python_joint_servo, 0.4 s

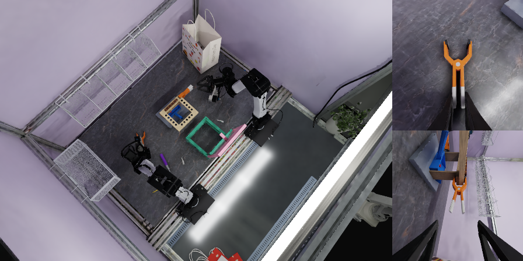R joints -8 111 36 66 -60 -99, 410 -214 120, 62 78 -8, 4 7 100, 66. L joints 7 110 57 -7 26 37, 423 276 14, 50 -39 -78, -62 -79 0, 17. Camera -11 290 1498, 18 -20 -96, -74 -67 0
right.servo_j([-0.137, 1.932, 0.630, 1.148, -1.040, -1.720])
right.gripper.move(0.066)
left.servo_j([0.119, 1.919, 0.998, -0.118, 0.450, 0.652])
left.gripper.move(0.017)

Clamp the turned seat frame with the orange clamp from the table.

left.servo_j([0.120, 1.856, 1.028, -0.205, 0.461, 0.667])
left.gripper.move(0.000)
